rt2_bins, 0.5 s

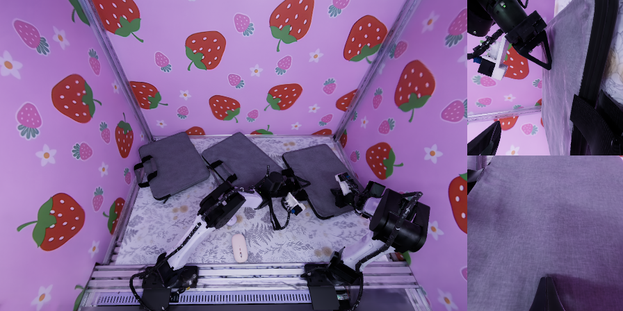R 340 -412 46, 75 27 -61, 35 -93 2, 0. L 332 -254 80, 17 -96 -21, -5 20 -98, 93. Camera -123 63 879, 64 0 -77, -1 -100 -1

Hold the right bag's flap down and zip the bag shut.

0 128 128 128 128 128 129 255 139 125 127 129 127 126 1
